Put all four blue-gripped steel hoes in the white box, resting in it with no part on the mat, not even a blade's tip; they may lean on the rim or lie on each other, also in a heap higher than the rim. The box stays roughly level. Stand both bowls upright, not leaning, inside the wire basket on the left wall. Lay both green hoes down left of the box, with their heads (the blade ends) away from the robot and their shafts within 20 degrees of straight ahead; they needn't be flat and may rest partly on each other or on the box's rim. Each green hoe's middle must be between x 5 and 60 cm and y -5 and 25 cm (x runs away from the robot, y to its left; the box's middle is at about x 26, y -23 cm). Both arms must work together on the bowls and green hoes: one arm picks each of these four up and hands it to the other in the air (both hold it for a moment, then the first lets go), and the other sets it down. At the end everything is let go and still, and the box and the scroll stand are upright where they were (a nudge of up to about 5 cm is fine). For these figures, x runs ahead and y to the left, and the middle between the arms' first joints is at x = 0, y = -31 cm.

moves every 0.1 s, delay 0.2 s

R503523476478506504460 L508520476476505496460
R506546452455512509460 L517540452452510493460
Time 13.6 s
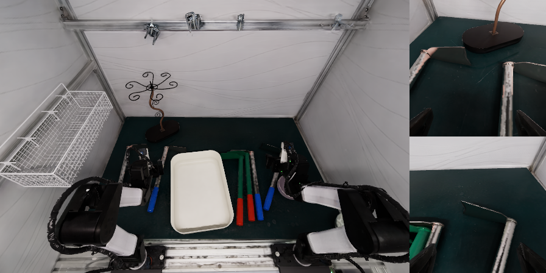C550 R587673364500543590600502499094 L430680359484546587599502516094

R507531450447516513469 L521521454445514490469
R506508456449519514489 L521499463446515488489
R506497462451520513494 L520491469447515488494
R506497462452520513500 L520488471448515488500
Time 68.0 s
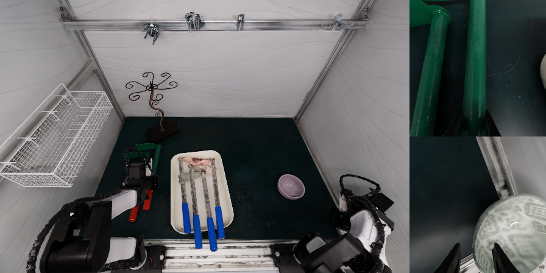C550 R633684291530594515589478460038 L435691344500575566600499501022

R503507502 L499505504501499501490
R502503501 L499504502
R502501501 L499503500
R502499502 L499502499
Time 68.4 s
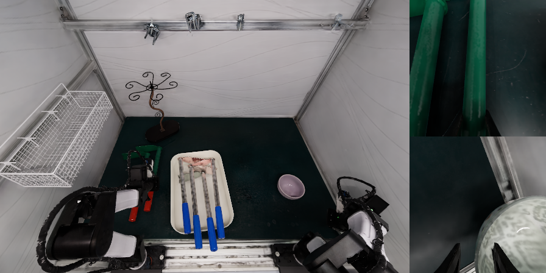C550 R633689291530594516589478460038 L435696344500576565600499501022

R502499502 L499502499
R501499501 L499502499
L500502499
L500502499
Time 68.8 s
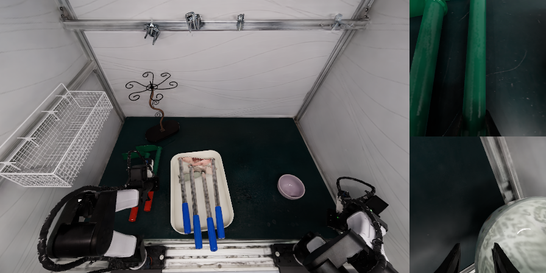C550 R633689291531594516589478460038 L435696344500576565600499501022

L499502499
L498502499
L499502499
L499501498
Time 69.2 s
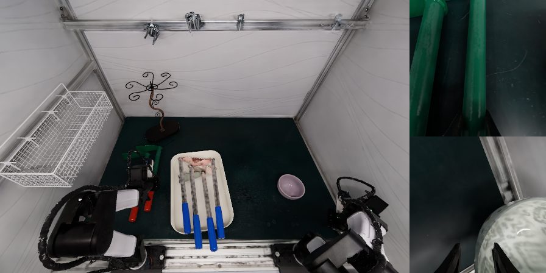C550 R633689291531594516589478460038 L435696344500576566600499501022

L499502498
L499501498
L499501498
L499501498
L499502498
L499501499
L499501499
L499501499
L500501499
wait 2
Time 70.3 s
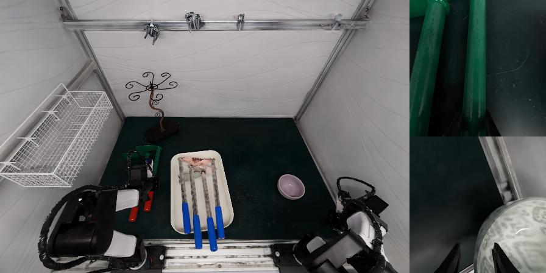C550 R633689291531594516589477460038 L434696344499575566600500502022

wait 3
R500500500500500501463 L501501499499500499522
R500500500500500501463 L501501499499500499522
R500500500500500501484 L502497482490501499517
L503494464481501498500
L504466468484502498500
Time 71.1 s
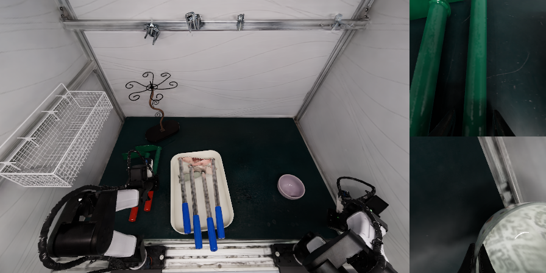C550 R633689291532594516589477460005 L434696344498575566600500502043

L505444476488502498500
L515431484492507496500
L524428486493511495500
R484488491495501507496 L544440486492521494500
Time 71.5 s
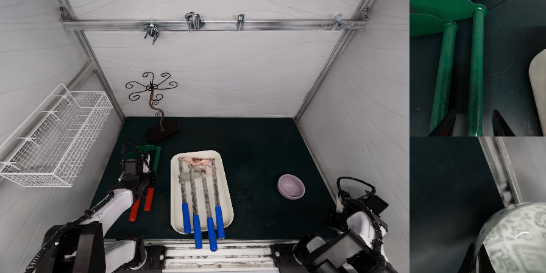C550 R633689291532594516589477460005 L434678343498576565600500502043

R468476482491502513496 L563449488492530493500
R469448488494502508496 L579468487491538492500
R478424497498500500496 L586481486490542492500
R472424516503488494496 L589492485489545492500
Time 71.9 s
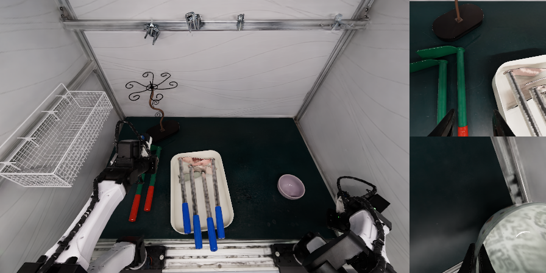C550 R629685289524596512590483460005 L446652346513572568599496485043

R460436528504478493496 L589493484489546492500
R439461537502465496496 L587489486491545492500
R431474540501459498496 L586486487492545492500
R428478540502456497496 L580486490493540493500
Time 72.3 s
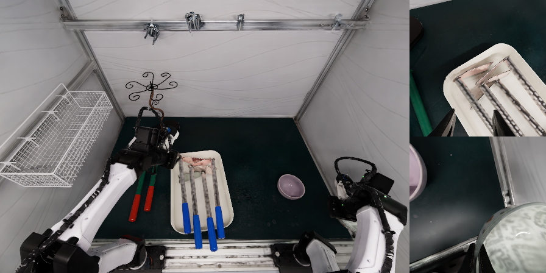C550 R619663298525594522596480479005 L472646347543574552584488447043

R429477541504455497496 L573487492494536493500
R426478539505454497496 L555490492495528494500
R424479537507452498496 L540493491495521496500
R419480533508450500496 L522498488495514497500
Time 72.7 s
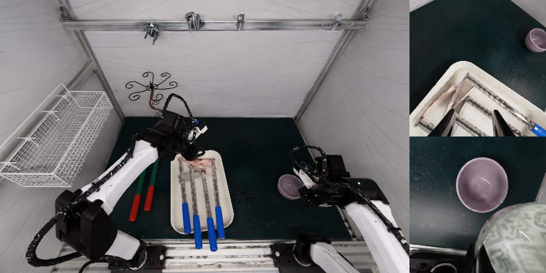C550 R592658310508595530592481535005 L497641350563572531559483421043

R415480530509448501496 L512501486495510498500
R410481525509446503496 L506504485495507499500
R408483521509444504496 L505504486495506499500
R408484516508444504496 L505504487495506499500
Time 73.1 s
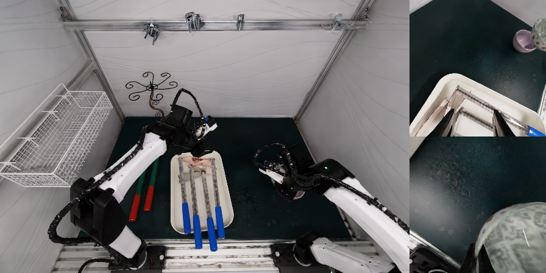C550 R567656317493596527560482578005 L504639350567570525550482415043

R408485513507445505496 L504504487495506499500
R412485511506450505496 L504504489495505499500
R416486509506456506496 L503503493496503499500
R434486507506467506496 L502502497
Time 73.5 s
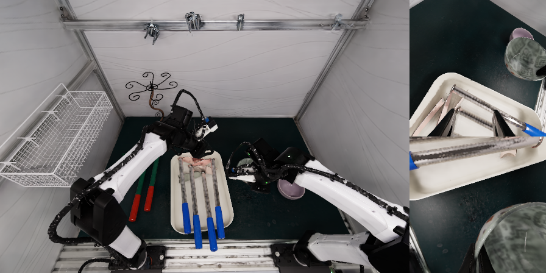C550 R540656320480596518510483598005 L504639348568570521547480414043

R450486506506476506496
R471486504505485506496 L508508506502500499500
R482487504505491505496 L516518511504499499500
R489488502504495505496 L518527510503499499500
